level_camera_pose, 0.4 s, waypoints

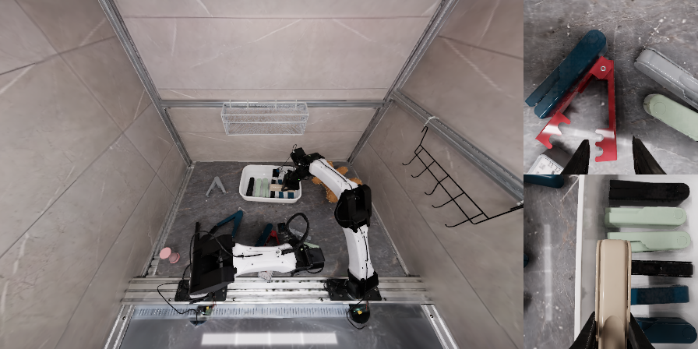R 117 680 483, -49 87 2, 8 2 100, 26. L 87 720 189, -11 87 49, 98 1 20, 36. Camera 801, 0 76 64, 100 0 0
R529670371451587502508502600026 L522680297489587549598501520036

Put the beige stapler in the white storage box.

R531674371451587502507502600000 L522685299490587548598501520036
